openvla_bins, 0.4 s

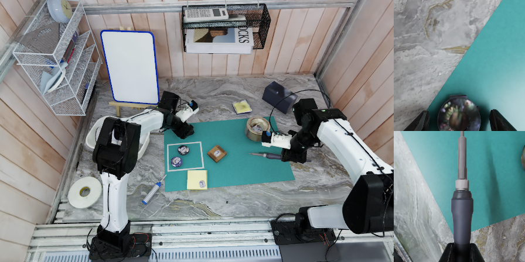R 307 90 833, -16 50 85, 31 -79 53, 15. L -43 -16 1036, 45 17 87, 62 64 -45, 63. Camera 871, -2 -56 -83

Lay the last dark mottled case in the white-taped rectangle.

128 128 128 128 128 128 0 127 121 118 130 129 128 88
